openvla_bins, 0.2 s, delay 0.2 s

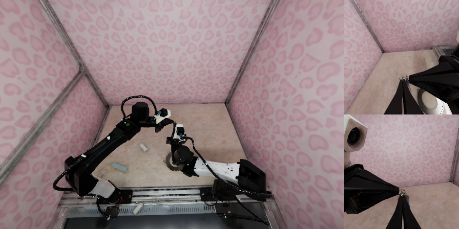R 17 65 686, -6 -84 53, 98 3 17, 2. L -5 40 691, 93 2 37, 17 87 -46, 1. Camera 888, -1 -63 -77

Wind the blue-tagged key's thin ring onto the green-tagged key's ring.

128 128 128 128 128 128 0 128 128 128 128 128 128 0
